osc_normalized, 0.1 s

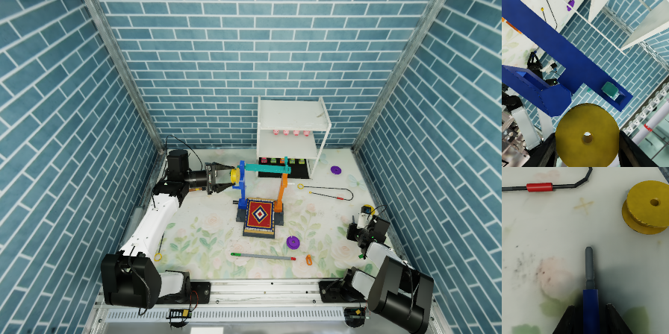R 243 -409 14, 64 -17 -75, -26 -97 -1, 30. L 312 119 310, 24 -95 -18, 66 2 75, 55. Camera -122 58 892, 63 -1 -78, -1 -100 0

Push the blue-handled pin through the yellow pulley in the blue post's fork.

[0.000, 0.000, 0.000, 0.000, 0.000, 0.000, 0.36, 0.000, 0.000, 0.000, 0.002, 0.000, 0.004, 0.68]
